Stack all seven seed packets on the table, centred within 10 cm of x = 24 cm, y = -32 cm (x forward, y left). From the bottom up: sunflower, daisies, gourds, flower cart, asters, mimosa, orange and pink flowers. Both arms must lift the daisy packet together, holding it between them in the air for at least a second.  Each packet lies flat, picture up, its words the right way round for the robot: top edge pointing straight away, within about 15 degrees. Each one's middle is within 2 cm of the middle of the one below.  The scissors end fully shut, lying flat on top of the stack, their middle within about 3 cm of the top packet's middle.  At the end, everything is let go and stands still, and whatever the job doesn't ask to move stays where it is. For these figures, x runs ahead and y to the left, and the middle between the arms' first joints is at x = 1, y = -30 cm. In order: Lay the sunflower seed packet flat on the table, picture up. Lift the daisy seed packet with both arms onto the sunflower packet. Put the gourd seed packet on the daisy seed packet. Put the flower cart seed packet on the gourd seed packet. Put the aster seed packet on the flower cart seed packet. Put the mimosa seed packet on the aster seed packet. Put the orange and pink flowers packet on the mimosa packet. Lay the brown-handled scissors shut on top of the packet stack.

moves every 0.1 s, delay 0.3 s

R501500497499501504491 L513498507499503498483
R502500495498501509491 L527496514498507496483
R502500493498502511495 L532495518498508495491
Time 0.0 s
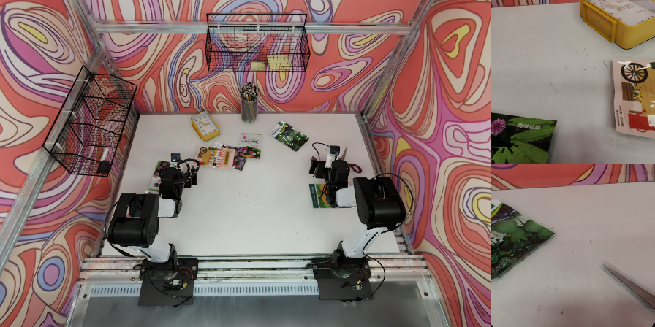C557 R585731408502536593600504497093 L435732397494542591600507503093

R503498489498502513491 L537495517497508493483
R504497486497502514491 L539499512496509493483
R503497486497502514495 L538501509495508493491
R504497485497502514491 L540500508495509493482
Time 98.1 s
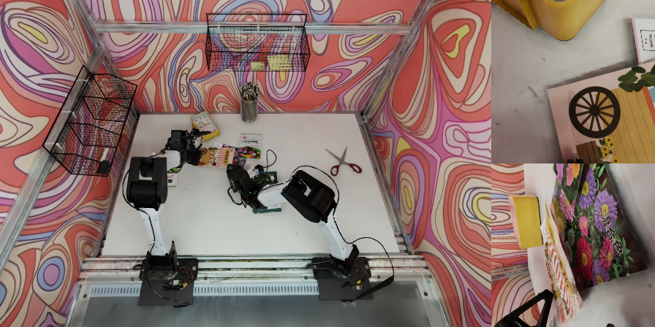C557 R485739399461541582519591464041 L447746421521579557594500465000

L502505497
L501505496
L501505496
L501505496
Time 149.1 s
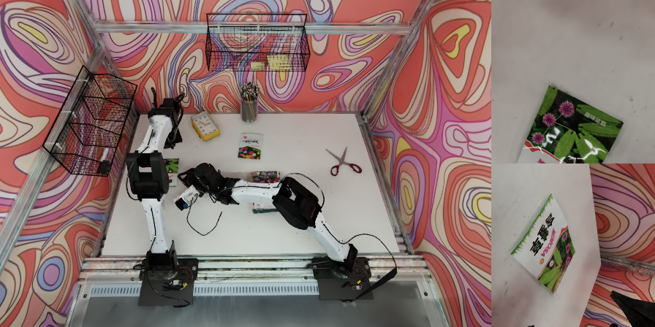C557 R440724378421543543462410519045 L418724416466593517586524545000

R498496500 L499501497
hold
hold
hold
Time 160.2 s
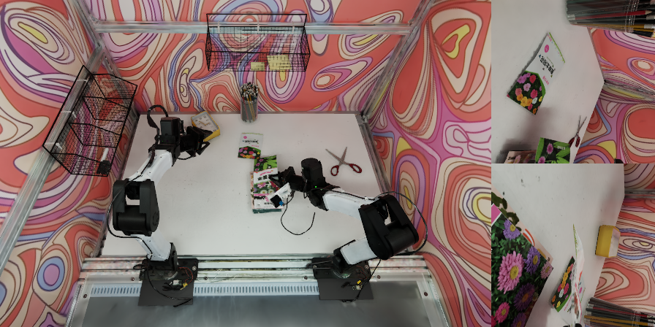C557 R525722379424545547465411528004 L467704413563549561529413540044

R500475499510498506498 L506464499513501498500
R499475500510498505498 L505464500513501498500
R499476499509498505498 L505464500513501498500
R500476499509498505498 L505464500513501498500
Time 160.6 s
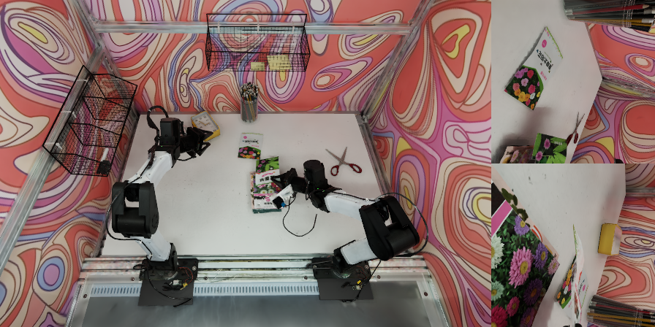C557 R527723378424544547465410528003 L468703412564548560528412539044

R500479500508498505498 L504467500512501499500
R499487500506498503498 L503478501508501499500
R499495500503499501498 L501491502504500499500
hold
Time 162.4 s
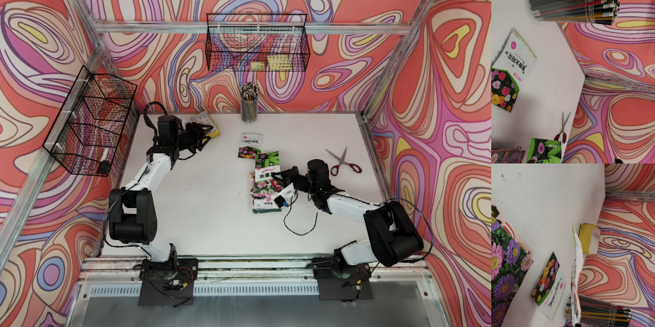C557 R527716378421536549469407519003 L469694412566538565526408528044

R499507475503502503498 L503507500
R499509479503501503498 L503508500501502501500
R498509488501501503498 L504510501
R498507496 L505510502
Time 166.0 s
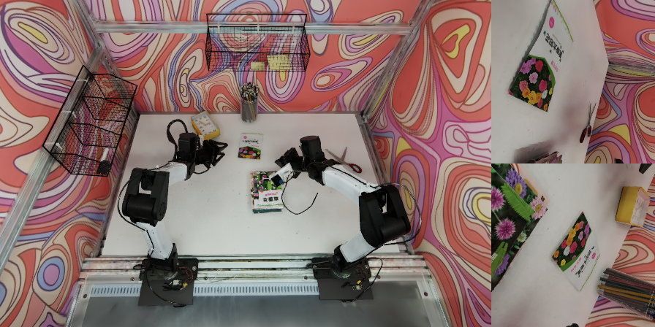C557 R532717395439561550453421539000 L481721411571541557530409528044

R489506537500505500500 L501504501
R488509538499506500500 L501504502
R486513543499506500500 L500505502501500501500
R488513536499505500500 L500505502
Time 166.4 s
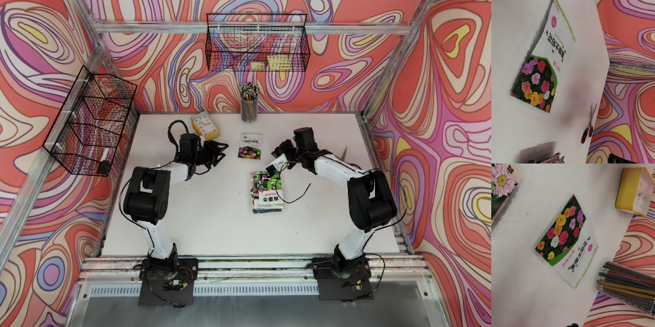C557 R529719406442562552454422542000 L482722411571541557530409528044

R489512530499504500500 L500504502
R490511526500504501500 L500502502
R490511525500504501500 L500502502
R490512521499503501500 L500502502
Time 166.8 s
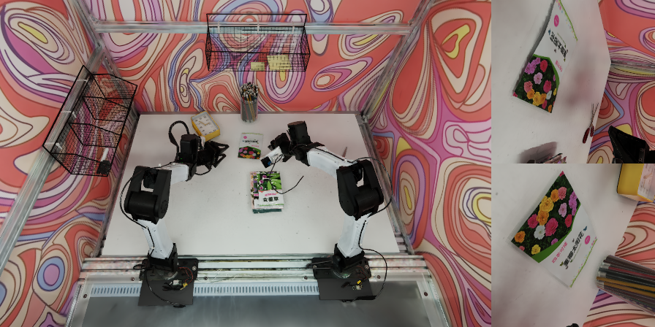C557 R526723417445563554455423545000 L482723411571541557530409528044

R491510518 L500502502
R491507516500502500500 L500502501
R492507514
R492508513500502500500
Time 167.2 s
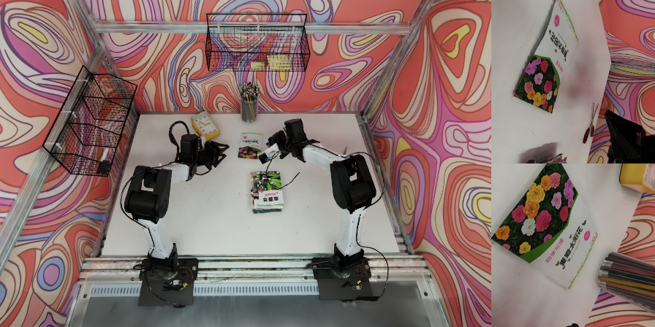C557 R525726423446563556456423546000 L482724412571541557530409528044

R492509513
R492510513499502501500
R492508511 L500501500500501501500
R493506508
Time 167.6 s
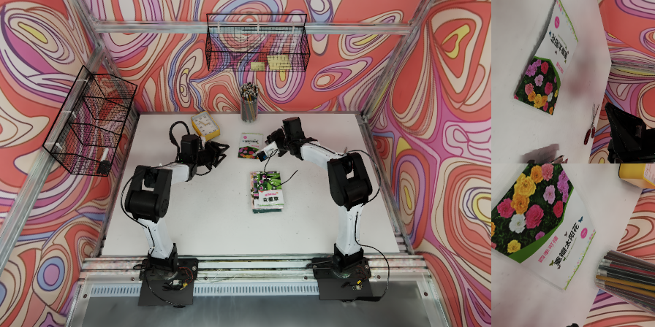C557 R524727426447563557457422546000 L482724412571541557530409527044

R494504506
R494503506
R494503506
R494504506
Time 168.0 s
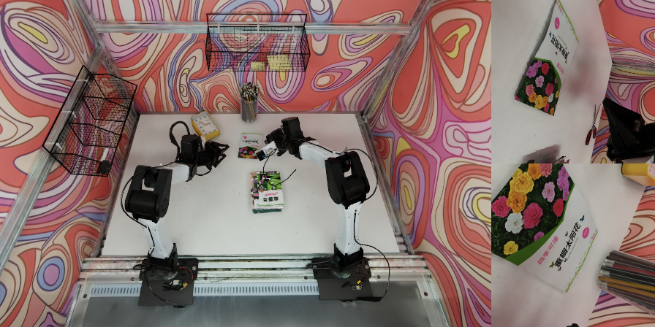C557 R524728428447563557457423547000 L482724412571541558531409526044

R495504504
R497504502
R499502501
L500498501
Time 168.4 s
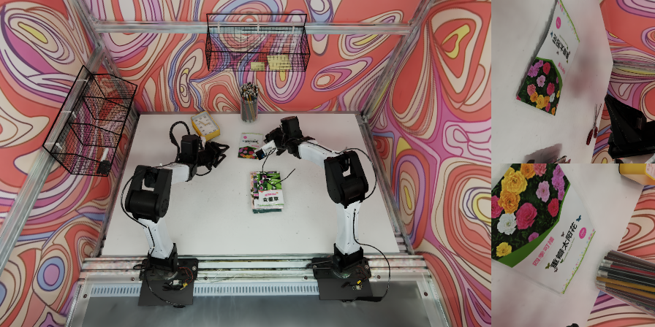C557 R523728429447563557458422547000 L482724412571541557532409526044

L501497501
L501497501
L501498501
hold
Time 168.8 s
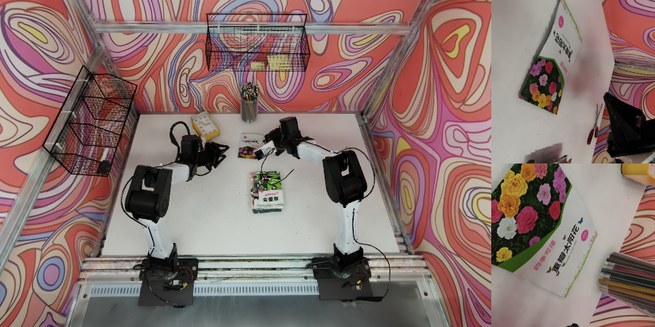C557 R522729429447563557458423547000 L482725412571542557532409527044

hold
hold
hold
R495512505 L505513504
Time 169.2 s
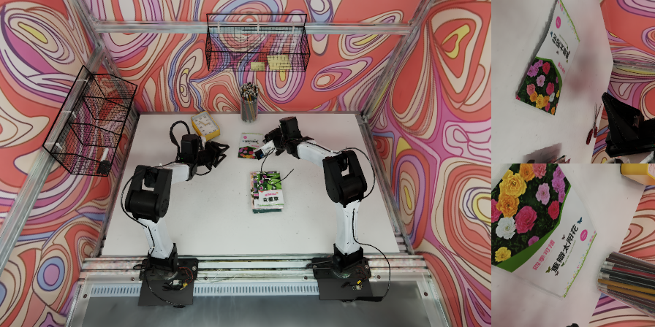C557 R522729430447563557458422547000 L482724412571541557532409527044

R490524511 L510526508
R490524510 L510525507
R490525508 L510522508501498499500
R490518508 L508513511504497499500
R489514512 L508513513505496499500
R492511509 L506511511503497499500
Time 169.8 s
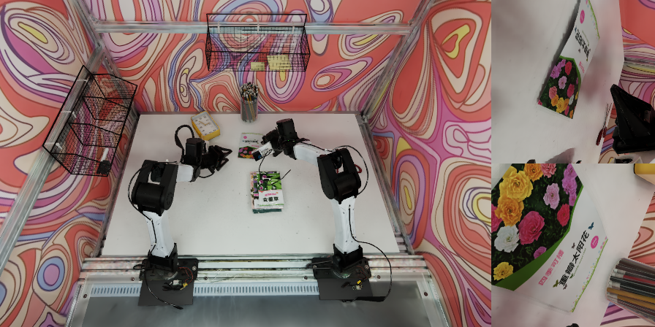C557 R520736432448564556457423548000 L485733412572544554533410529044

R495512504 L504507510503497499500
R498511501 L503503511504497499500
R499509501 L503503510504497499500
R499511499 L503505508503497499500
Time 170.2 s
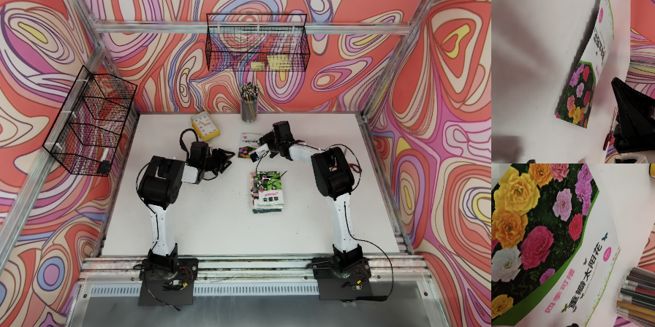C557 R517742435447564556458423547000 L488740414572544554532410529044

R500512498 L502506506502497500500
R500513497 L502504507502497500500
R500515496 L501507506
R501516495 L501508504
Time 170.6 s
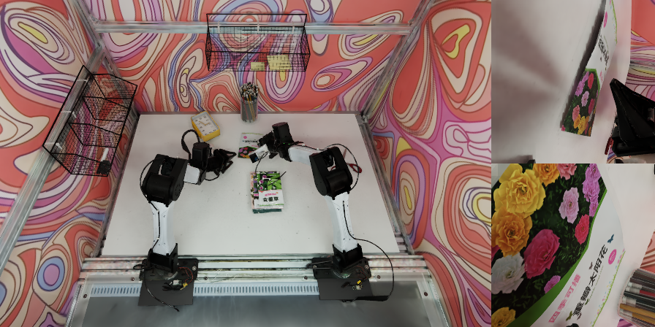C557 R517743436447562557458422546000 L489742415572542555532409528044

R501514495 L500508502
R501512494 L499508500498497500500
R501511494 L498508500498497501500
R502510494 L498508499498498501500
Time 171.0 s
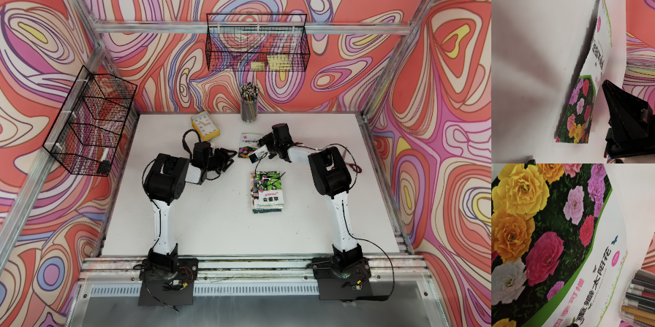C557 R517745437447562558458421545000 L490742417572540557531408525044

R502510493497500499500 L498509499498498501500
R502511493497500499500 L498508499498498501500
R502510494497500499500 L499508498497498501500
R501509494 L498508498497498501500
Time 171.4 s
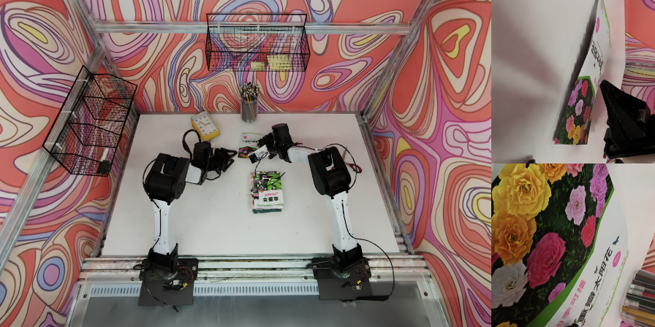C557 R517745437447561558459421545000 L490742417572539557531408524044

R501509494497500498500 L498508497497499501500
R501509494497500498500 L498508497
R501508494497500498500 L498508497
R502508494497500498500 L498508497
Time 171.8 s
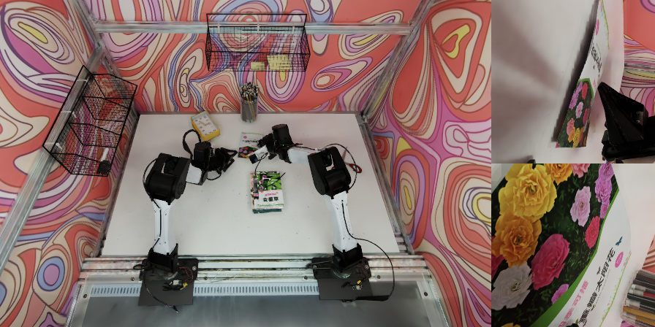C557 R517746437447561559459421545000 L490742418572539558530408524044

R501508495497500499500 L498508497
R502508495497500499500 L498507497
R502507495497500499500 L498507497
R501507495497500499500 L498507497
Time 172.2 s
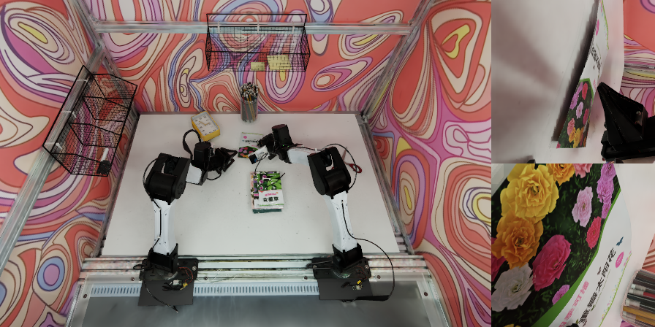C557 R517746437447561559459421545000 L490742418572539558530408525044

R501506495497500499500 L498507497
R501506496497500499500 L498507497
R501506496497500499500 L499507497
R501506496 L499507497
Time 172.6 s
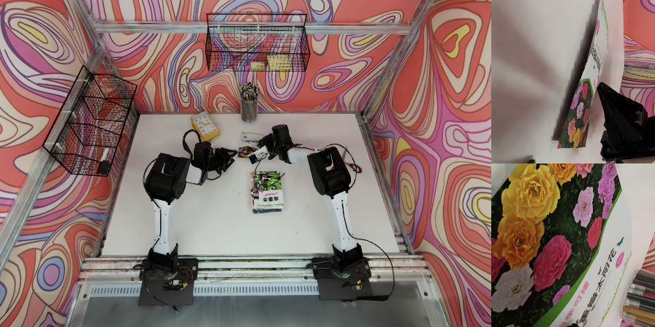C557 R517746437447561559459421545000 L490742418572539558530408525044

R501506496 L499507497
R501505496 L498507497
R501506496 L498507497
R501506496 L498507497
R501505496 L499507497
R501505496 L499507497
R501505496 L499507497
R501505497 L498507497
R501505497 L498507497
R501505497 L498507497
R501505497 L499507497
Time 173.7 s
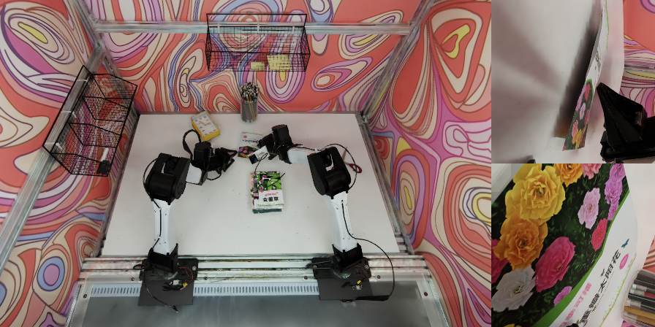C557 R517746436447561559459421545000 L490742418572539558530408525044

R501505497 L499502497
R501505497 L499497497498499501500
R501505497 L504498501
R501505497 L509499506
R501505497 L517499512
R501505497 L524499516
R501501497 L526500517
R501497497 L526500516
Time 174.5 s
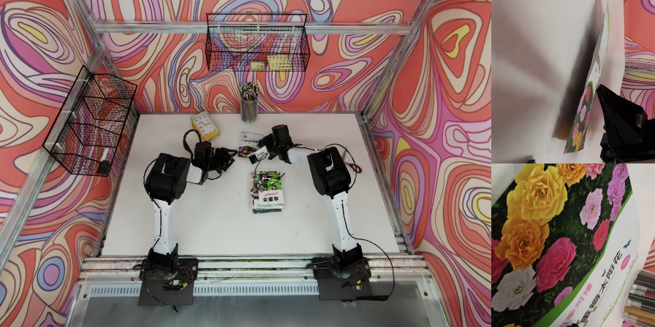C557 R517746436447561559459421545000 L491742419571540558531408525044

R503490497 L517497510499500499492
R505483498 L509494504500500497492
R508474499 L503489499501500496460
R510465502 L502484499503501495463
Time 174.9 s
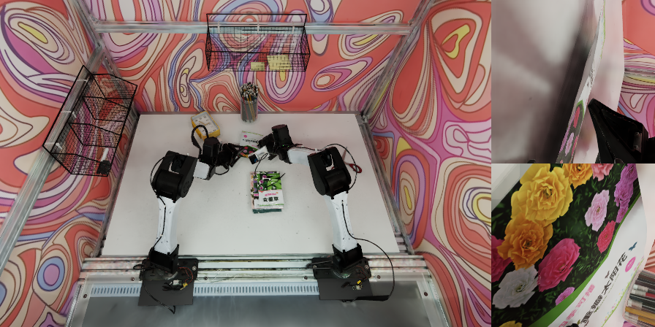C557 R517746436447562558459422546000 L498742424571540558531408525043

R513457506505500501500 L502476500506501494485
R516454509506500502500 L501477499504501494495
R515449513509499503500 L501475498503501495495
R515443517512499505500 L502471499503502496500
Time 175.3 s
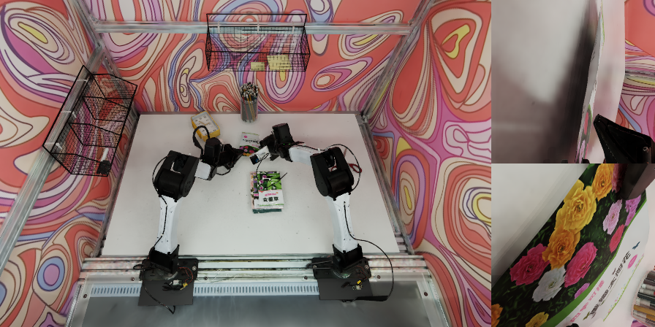C557 R519745432449568553456427552000 L499743424570539559530408526006

R510442518510500508514 L500458496506506503496
R503437521509500512510 L498445493509510509497
R498434525512500513507 L498448494509510509497
R497435524509501515507 L494448493512512511497
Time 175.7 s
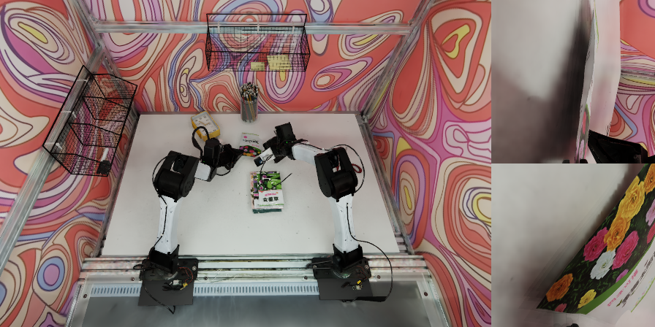C557 R524746427453576545453435560001 L499742424571538560529407525004

R497433524508502517508 L491446495516515513498
R497431519506503518514 L487440492519518515498
R497432523510502516510 L491444496517515510498
R495433527514502513506 L497448500516512504498
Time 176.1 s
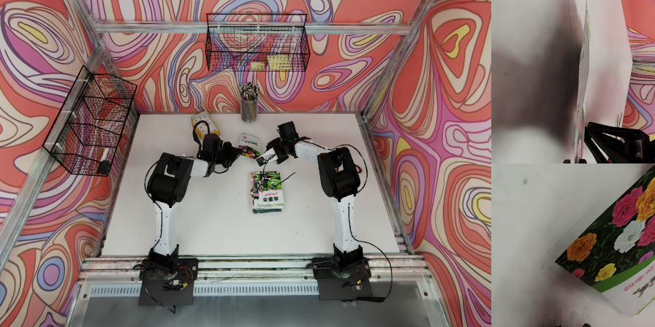C557 R525746423451579537456440567016 L497737420570546555542412522003

R494435533518501512500 L503452505515508499498
R493435536521501511500 L505453507514506496498
R493434539522501511500 L504452508513505495498
R493434539523501511500 L504452508513504495498
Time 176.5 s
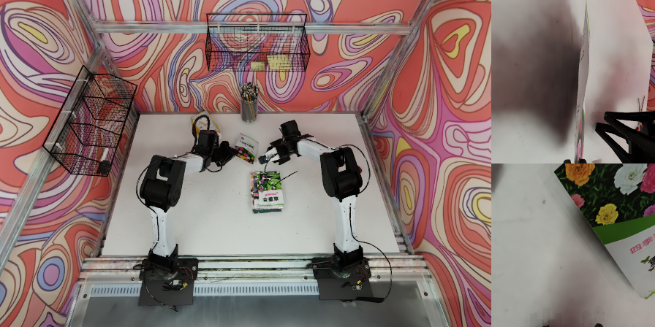C557 R526745419448580529460447575028 L493734417568554549556418514003

R494439537522500510500 L504454510513503495498
R496450523514501510500 L498451506516508501498
R497468507503501510510 L492457498516512507498
R499483493494501510510 L486467489514515513498
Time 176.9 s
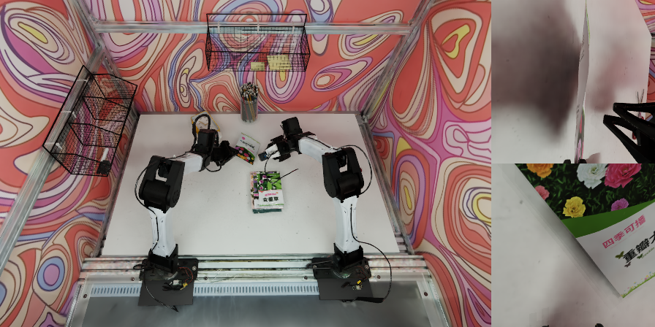C557 R526738422445577534463442573028 L494731417570553548556418510003

R501489484489501509514 L486479482512518517498
R502489479487501509509 L487487478510519519498
R503487476487501510511 L489492476510521519498
R503487474486501510507 L490493474509521518498
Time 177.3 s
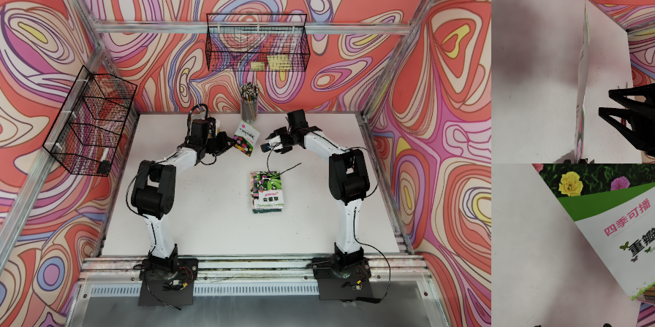C557 R526727423439571536470437572039 L491716417572548549560421489003

R504491471484501510500 L492493474509522517498
R504496469483501509500 L495492474510522517498
R504499467482501509500 L498493474510523516498
R504499466482500509500 L500493474510523515498
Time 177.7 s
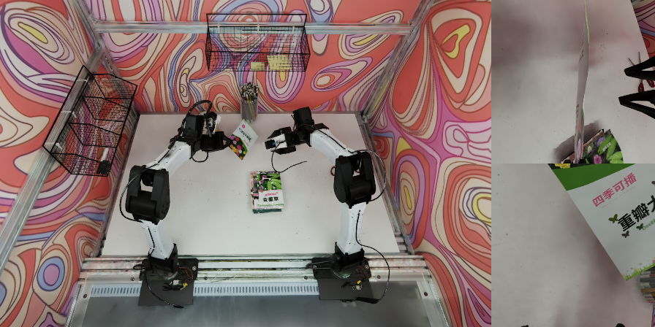C557 R528720417433569528477445580052 L487710412572556541569435468003

R504497466481500509500 L504494474509524514498
R504496466481500510500 L507495473509525514498
R503496467481500510500 L511496472509525513498
R503497467481500510500 L513498472509526512498
